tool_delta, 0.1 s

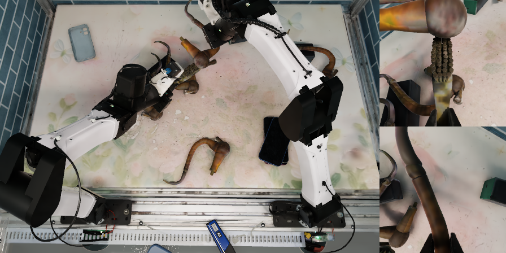R 61 680 526, -24 87 42, 85 -2 52, 18. L -60 725 392, 59 53 61, 62 19 -76, 14. Camera 843, -1 94 34, 100 1 0

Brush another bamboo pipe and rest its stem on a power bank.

R500486501501500498482 L507502494499501499486
